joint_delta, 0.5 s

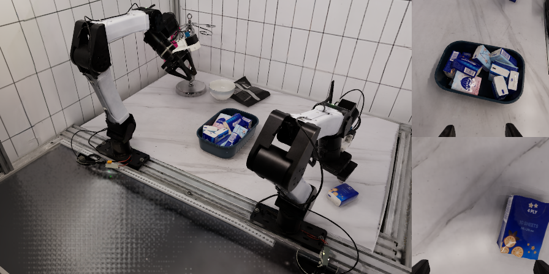R joints -11 52 35 -53 1 5, 189 -346 87, 34 -9 -94, -29 -96 -1, 88. L joints -3 76 75 -74 47 70, 246 170 246, 13 -75 -65, -98 -18 0, 44. Camera -589 -391 718, 69 41 -59, 52 -86 1

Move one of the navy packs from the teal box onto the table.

R703523551485532555501 L500500500500500500501
